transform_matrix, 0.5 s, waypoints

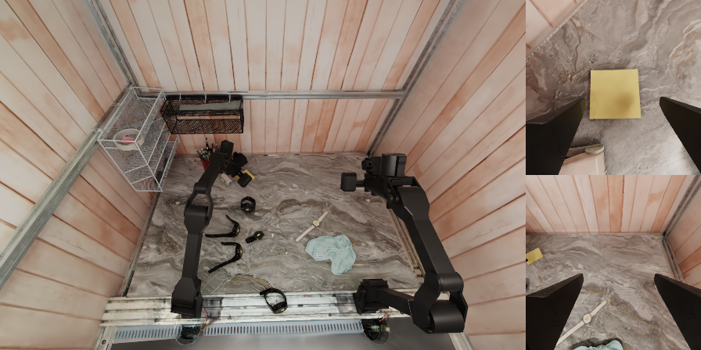R 352 -299 292, 78 3 -63, 1 -100 -3, 86. L 569 147 49, 34 -40 -85, -78 -63 -2, 85. Camera -112 57 892, 63 -1 -78, -2 -100 0
right matrix: 0.629 0.014 0.777 0.352 -0.012 -1.000 0.028 -0.299 0.778 -0.027 -0.628 0.292; gripper: 0.086
left matrix: 0.528 -0.778 0.340 0.569 -0.668 -0.628 -0.399 0.147 0.524 -0.016 -0.852 0.049; gripper: 0.085

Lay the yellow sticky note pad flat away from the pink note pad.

left matrix: 0.511 -0.779 0.363 0.586 -0.653 -0.627 -0.426 0.142 0.560 -0.019 -0.829 0.014; gripper: 0.086
